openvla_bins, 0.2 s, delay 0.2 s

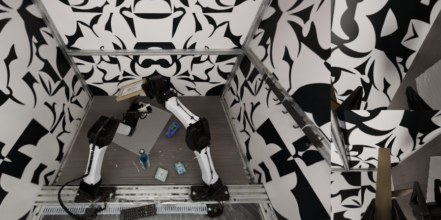R -136 -146 885, -61 -33 72, 36 70 62, 20. L -190 -56 1027, 13 -78 61, 32 62 72, 62. Camera 887, 1 -63 -77

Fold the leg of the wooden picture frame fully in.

128 128 128 128 128 128 0 114 116 118 128 128 128 174
